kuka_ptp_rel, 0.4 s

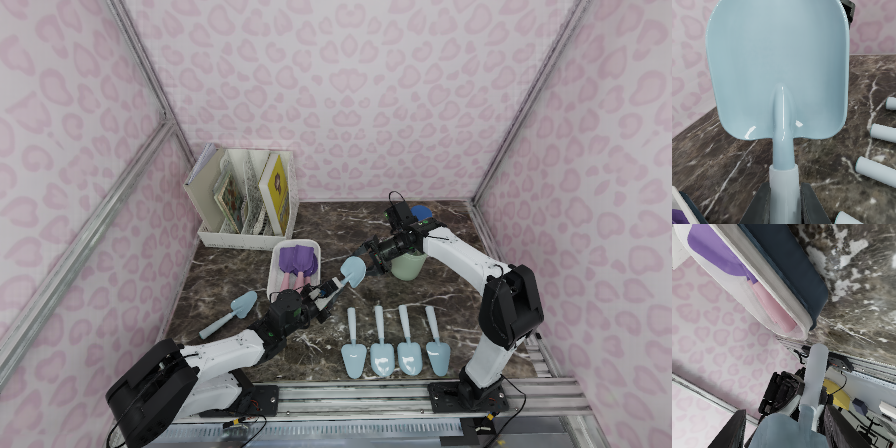R joints 25 102 83 -46 -53 73, 307 -11 192, -12 82 -55, -63 -49 -60, 47. L joints -45 67 17 38 5 17, 249 44 163, 64 -74 -21, -77 -59 -25, 20. Camera -119 60 894, 64 -2 -77, -2 -100 1

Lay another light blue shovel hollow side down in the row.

R: PTP_REL {A1 -0.20, A2 -0.70, A3 -4.44, A4 13.40, A5 -7.85, A6 13.32}
R: GRIP(47.2)
L: PTP_REL {A1 12.37, A2 8.98, A3 2.29, A4 17.86, A5 19.83, A6 4.18}
L: GRIP(0.0)
